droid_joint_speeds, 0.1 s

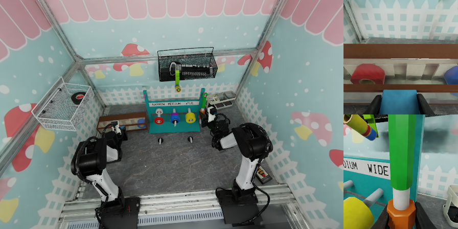R joints 9 110 37 79 -13 2, 464 -197 179, 93 37 8, 37 -93 -1, 31. L joints 7 107 30 60 5 2, 439 356 86, 95 6 -30, 6 -100 0, 44. Camera -96 34 852, 64 -3 -77, -7 -100 -1

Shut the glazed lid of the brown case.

[-0.02, 0.19, 0.13, 0.07, -0.02, 0.00, 1.00, 0.00, -0.01, 0.01, -0.03, 0.00, 0.00, 0.57]
